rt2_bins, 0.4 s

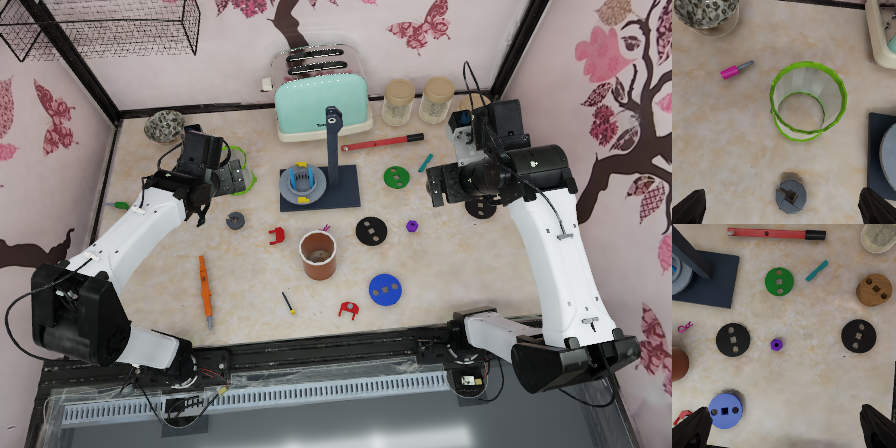R 256 -279 287, 49 7 -87, 15 -99 0, 96. L 386 218 173, 65 12 -75, 16 -99 -2, 95. Camera -133 -28 915, 45 -3 -89, -8 -100 -1

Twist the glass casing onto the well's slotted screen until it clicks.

0 128 128 128 128 128 128 0 150 118 102 129 122 144 2
